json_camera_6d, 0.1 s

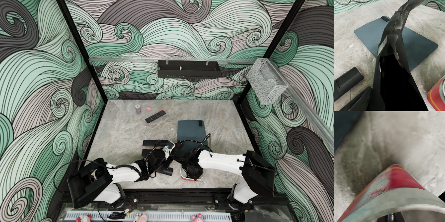R 142 360 829, 7 60 79, 64 58 -50, 9. L 24 251 848, 58 -15 80, 73 53 -43, 44. Camera 901, 2 -64 -77
{"right": {"position": [0.142, 0.360, 0.829], "rotation": [0.763, -0.546, 0.346, 0.642, 0.581, -0.499], "gripper": 0.009}, "left": {"position": [0.024, 0.251, 0.848], "rotation": [0.364, -0.832, -0.419, 0.727, 0.535, -0.430], "gripper": 0.044}}

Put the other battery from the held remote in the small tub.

{"right": {"position": [0.141, 0.359, 0.828], "rotation": [0.760, -0.546, 0.353, 0.647, 0.583, -0.491], "gripper": 0.003}, "left": {"position": [0.024, 0.251, 0.848], "rotation": [0.363, -0.832, -0.419, 0.728, 0.534, -0.431], "gripper": 0.000}}
